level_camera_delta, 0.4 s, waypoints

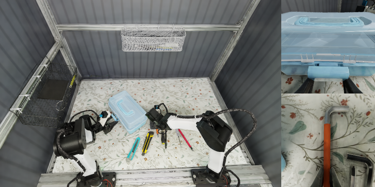R 111 865 446, -4 87 49, 100 1 8, 8. L -169 814 442, 75 25 61, 63 -1 -78, 46. Camera 879, 0 77 63, 100 -1 0

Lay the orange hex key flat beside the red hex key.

R505460501500500500492 L500500500500500500517
